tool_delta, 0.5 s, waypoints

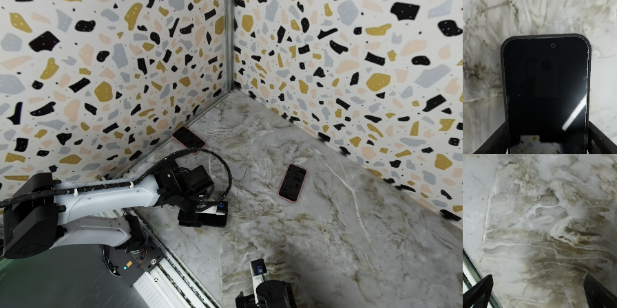R 78 684 -20, -11 89 44, 97 0 24, 93. L -102 725 202, 25 97 -4, -12 -1 -99, 74. Camera 769, 0 86 51, 100 0 0

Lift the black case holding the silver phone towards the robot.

R500500500500500500500 L502536494484508554486
